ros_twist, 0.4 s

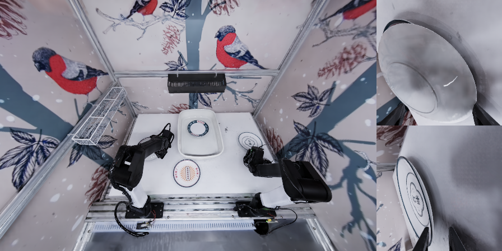R 331 -386 21, 72 -35 -60, -55 24 -80, 26. L 344 300 43, 27 51 -82, -41 -71 -57, 83. Camera -50 61 794, 64 0 -77, -1 -100 -1

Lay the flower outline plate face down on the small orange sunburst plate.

right_twist: {linear: {x: 0.014, y: -0.006, z: -0.007}, angular: {x: 0.00, y: -0.01, z: 0.01}}
right_gripper: {position: 0.026}
left_twist: {linear: {x: 0.014, y: 0.018, z: 0.011}, angular: {x: -0.02, y: -0.04, z: 0.05}}
left_gripper: {position: 0.084}
